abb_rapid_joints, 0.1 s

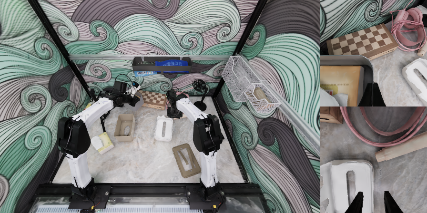R joints 20 121 103 -59 7 27, 442 -162 101, 26 -3 -97, -12 -99 0, 32. L joints -17 117 100 -26 16 12, 523 91 193, 59 -48 -65, -60 -80 3, 2. Camera -58 -63 799, 65 0 -76, 0 -100 0
T_ROB_R: MoveAbsJ [20.0,121.4,103.3,-58.8,6.5,26.6], vmax, fine, tool0;
T_ROB_R: g_MoveTo 32.5;
T_ROB_L: MoveAbsJ [-17.3,116.6,100.3,-26.4,16.3,11.8], vmax, fine, tool0;
T_ROB_L: g_MoveTo 2.0;

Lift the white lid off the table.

T_ROB_R: MoveAbsJ [20.0,122.0,103.9,-59.2,6.6,26.7], vmax, fine, tool0;
T_ROB_L: MoveAbsJ [-20.5,119.1,107.2,-26.6,3.9,3.6], vmax, fine, tool0;
T_ROB_L: g_MoveTo 0.0;
